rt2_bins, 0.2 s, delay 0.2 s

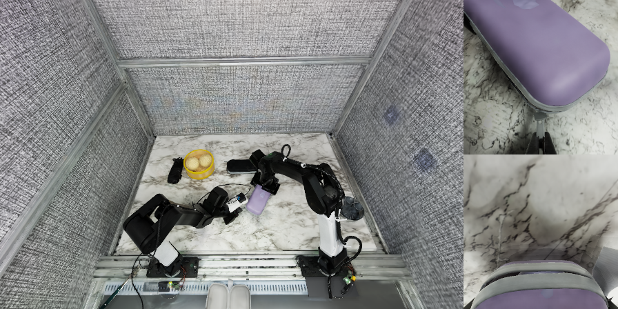R 334 -92 26, 1 1 -100, -50 -87 -2, 82. L 230 32 23, 30 -70 -64, -92 -38 -1, 3. Camera -144 50 885, 64 2 -77, 0 -100 -2

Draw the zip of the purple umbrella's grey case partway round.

0 127 128 127 128 127 137 60 138 121 127 128 129 110 255
